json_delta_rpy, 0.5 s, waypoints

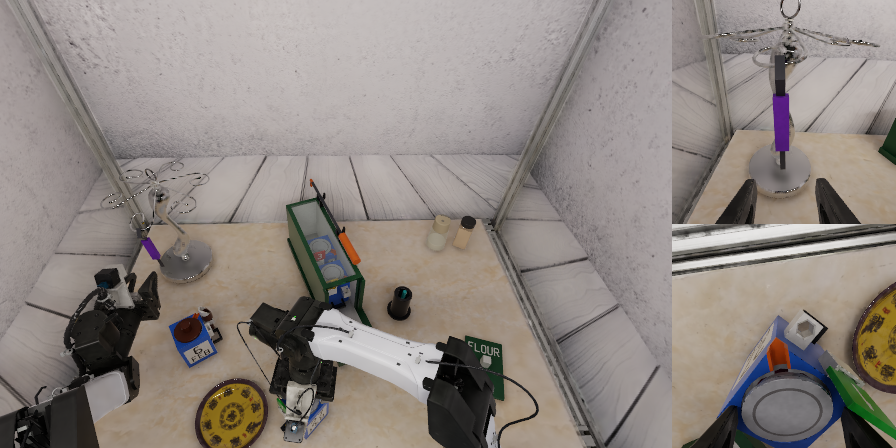R 178 45 111, -14 6 -99, 15 99 3, 71. L 403 403 200, 100 2 -2, 2 -100 6, 40. Camera -75 5 863, 69 -4 -72, -4 -100 2

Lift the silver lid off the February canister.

{"right": {"position": {"x": -3.8, "y": -3.0, "z": -1.8}, "rotation": {"roll": -0.5, "pitch": 0.8, "yaw": -0.7}, "grip": 0.34}, "left": {"position": {"x": 0.5, "y": 0.4, "z": -0.1}, "rotation": {"roll": 0.1, "pitch": 0.0, "yaw": 0.1}}}
